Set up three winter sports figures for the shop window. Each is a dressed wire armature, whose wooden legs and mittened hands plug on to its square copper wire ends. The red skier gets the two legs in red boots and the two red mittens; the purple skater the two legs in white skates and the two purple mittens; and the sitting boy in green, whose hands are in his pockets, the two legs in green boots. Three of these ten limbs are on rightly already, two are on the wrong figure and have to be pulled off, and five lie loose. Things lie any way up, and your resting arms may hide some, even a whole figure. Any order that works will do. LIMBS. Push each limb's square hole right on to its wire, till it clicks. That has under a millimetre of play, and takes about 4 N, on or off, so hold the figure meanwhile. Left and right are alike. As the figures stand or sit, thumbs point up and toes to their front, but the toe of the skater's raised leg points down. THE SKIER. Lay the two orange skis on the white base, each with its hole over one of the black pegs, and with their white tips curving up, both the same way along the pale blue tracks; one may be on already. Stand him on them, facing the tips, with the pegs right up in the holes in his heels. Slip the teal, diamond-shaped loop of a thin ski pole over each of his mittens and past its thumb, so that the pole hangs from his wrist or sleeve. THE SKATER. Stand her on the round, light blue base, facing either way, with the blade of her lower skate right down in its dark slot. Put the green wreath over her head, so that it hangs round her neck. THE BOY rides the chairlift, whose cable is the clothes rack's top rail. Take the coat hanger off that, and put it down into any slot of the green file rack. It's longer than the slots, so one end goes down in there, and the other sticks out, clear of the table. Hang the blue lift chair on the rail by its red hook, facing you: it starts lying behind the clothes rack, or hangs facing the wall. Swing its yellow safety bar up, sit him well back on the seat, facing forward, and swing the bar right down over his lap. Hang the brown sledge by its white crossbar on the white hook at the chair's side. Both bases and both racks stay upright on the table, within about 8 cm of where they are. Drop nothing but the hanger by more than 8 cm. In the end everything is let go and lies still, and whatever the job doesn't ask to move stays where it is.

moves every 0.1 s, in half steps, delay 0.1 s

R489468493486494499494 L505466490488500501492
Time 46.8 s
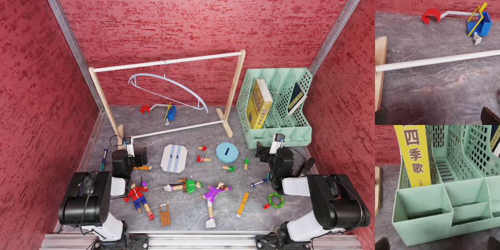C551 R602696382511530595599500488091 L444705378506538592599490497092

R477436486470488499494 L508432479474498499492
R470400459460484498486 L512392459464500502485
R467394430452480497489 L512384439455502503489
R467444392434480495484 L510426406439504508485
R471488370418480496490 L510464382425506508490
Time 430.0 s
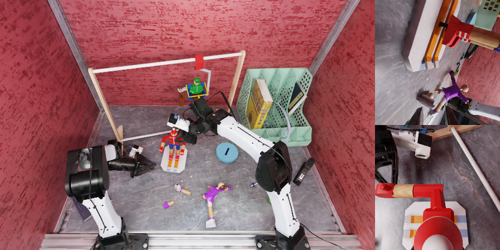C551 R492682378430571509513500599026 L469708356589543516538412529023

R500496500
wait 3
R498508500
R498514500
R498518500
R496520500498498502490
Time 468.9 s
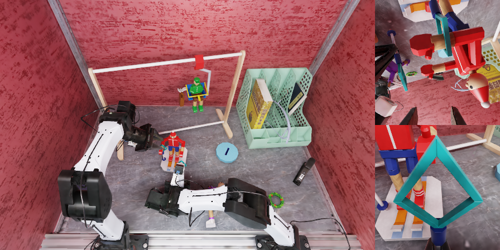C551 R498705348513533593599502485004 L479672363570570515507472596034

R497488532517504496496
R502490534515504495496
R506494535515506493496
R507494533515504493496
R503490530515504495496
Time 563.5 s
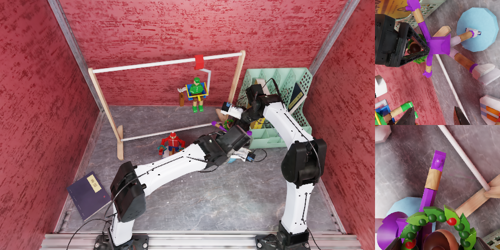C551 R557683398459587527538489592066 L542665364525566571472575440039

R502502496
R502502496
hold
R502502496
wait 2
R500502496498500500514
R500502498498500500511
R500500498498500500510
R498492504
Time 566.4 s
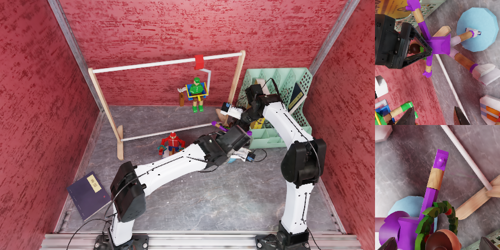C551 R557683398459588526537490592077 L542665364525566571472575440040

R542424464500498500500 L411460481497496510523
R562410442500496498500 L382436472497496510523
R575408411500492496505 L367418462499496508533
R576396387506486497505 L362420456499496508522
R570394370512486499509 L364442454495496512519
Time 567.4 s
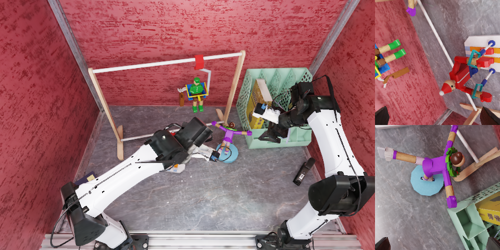C551 R581657372459584534535480592090 L504652354511571569467568435090

R524484426506492499500 L485496486
R507496452500492500500 L489494491
R497502472498494500500 L491492491
R496506478 L491490491
R496506478 L493490493
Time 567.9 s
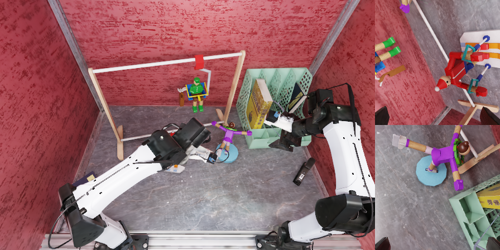C551 R586653363459583537533476591090 L502652353509573568466567434090

R496504478 L494492495
R496500479 L498496498
R497494486
R497494490
R498498496
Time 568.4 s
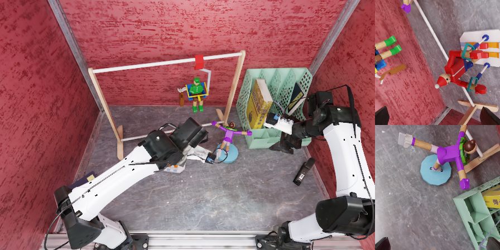C551 R586654361458584536533477592090 L501651352511572568466567434090

hold
hold
hold
hold
hold
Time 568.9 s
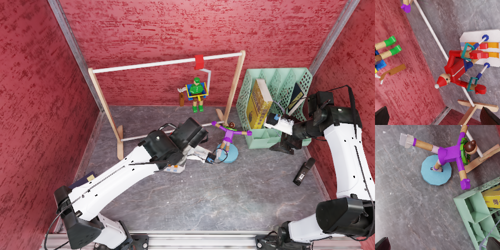C551 R586654360458584536533477592090 L501651352511573568466567434090

hold
hold
hold
hold
hold
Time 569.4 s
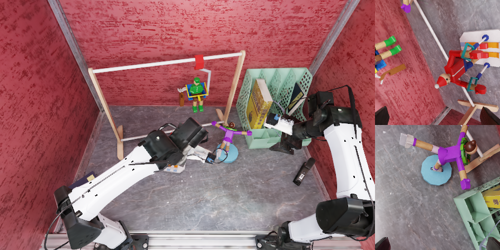C551 R586654360458584536533477592090 L501651352511573568466567434090

hold
hold
hold
hold
hold
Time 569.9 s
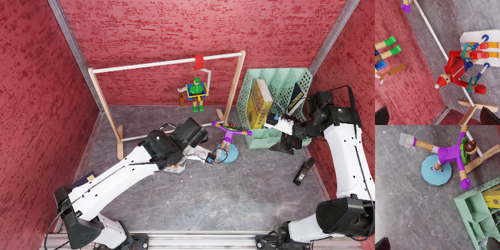C551 R586654360458584536533477592090 L501651352511573568466567434090

done
